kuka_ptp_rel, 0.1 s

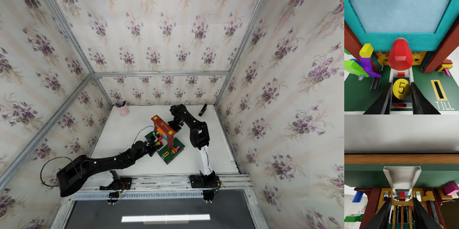R joints 24 128 114 -87 -27 72, 327 -69 111, -32 37 -87, -76 -65 0, 35. L joints -49 74 21 28 0 0, 237 32 109, 59 -68 -43, -76 -65 -1, 31. Camera -128 -71 883, 65 -1 -76, -2 -100 0

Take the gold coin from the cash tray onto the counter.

R: GRIP(36.0)
L: PTP_REL {A1 0.00, A2 -0.01, A3 -0.03, A4 0.07, A5 0.00, A6 0.00}
L: GRIP(0.0)
